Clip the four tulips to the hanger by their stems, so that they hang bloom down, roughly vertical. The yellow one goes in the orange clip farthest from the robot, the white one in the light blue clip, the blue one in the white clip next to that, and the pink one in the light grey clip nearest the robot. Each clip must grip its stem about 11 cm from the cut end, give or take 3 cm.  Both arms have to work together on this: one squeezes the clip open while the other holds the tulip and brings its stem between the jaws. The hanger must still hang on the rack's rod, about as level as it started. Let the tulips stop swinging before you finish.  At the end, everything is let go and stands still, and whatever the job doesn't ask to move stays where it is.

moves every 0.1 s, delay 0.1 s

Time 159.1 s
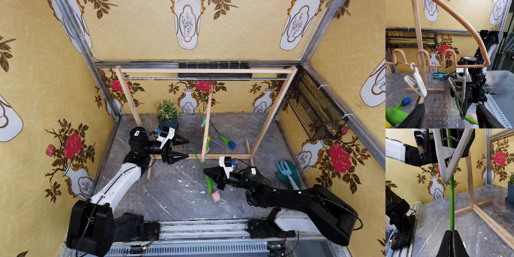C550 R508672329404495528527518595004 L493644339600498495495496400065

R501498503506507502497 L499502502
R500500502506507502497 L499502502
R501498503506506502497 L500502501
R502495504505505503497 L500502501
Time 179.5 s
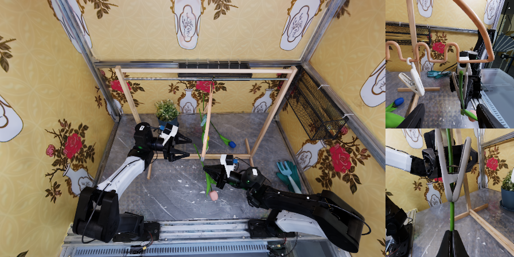C550 R508667329406492534532520592004 L494647342599499486486492401065

L498493497504499499500
L498494497503499499500
L498495498
L499497499
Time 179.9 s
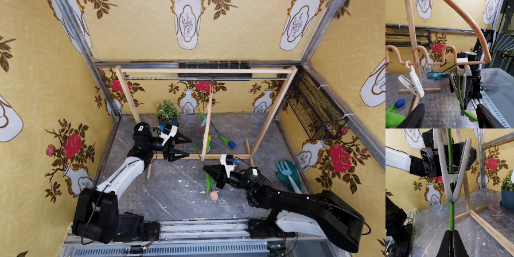C550 R508667329406492534532520592004 L494645341599499486486495401065

hold
hold
hold
hold
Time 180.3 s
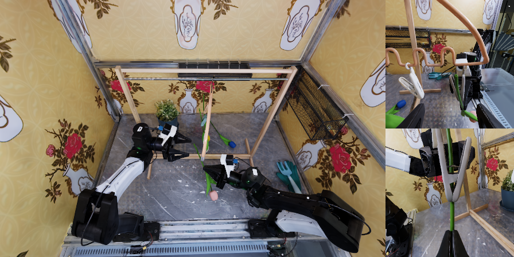C550 R508667329406492534532520592004 L494645341599498487487496401065

hold
hold
hold
hold
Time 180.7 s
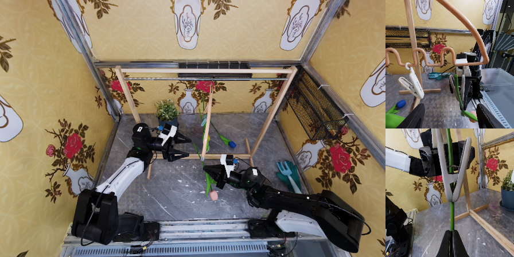C550 R508667329406492534532520592004 L494645341599498487487496401065

hold
hold
hold
hold
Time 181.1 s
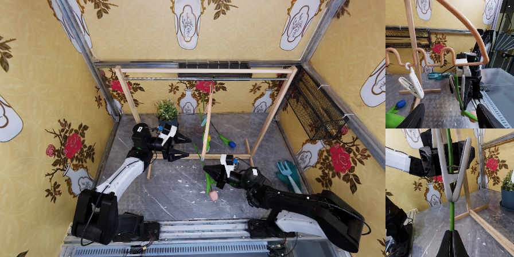C550 R508667329406492534532520592004 L494645341599498487487496401065

hold
hold
hold
hold
